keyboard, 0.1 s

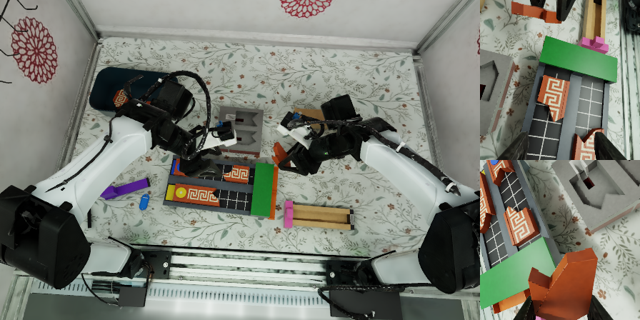R 138 691 245, -65 76 0, 48 42 77, 46. L -48 650 225, 65 75 -14, 6 -24 -97, 59. Camera 800, 2 94 34, 100 -2 0

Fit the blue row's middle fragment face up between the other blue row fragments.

R> a5 r5 w2 j4 x16 L> d2 r3 w6 k1 q1 l3
